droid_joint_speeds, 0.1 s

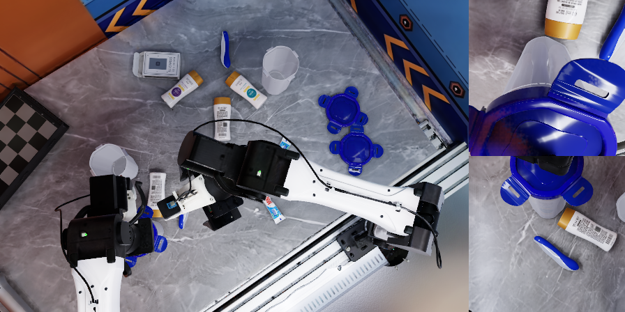R joints 39 101 98 -62 -23 -39, 281 7 222, 5 55 -84, 99 -10 -1, 92. L joints -27 105 95 -85 0 -1, 287 160 156, -7 3 -100, -45 -89 1, 0. Camera 216 -34 1023, 12 -8 -99, -56 -83 0

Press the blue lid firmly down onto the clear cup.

[0.00, 0.00, 0.00, 0.00, 0.00, 0.00, 0.00, -0.01, -0.37, 0.32, -0.01, -0.01, -0.01, 1.00]
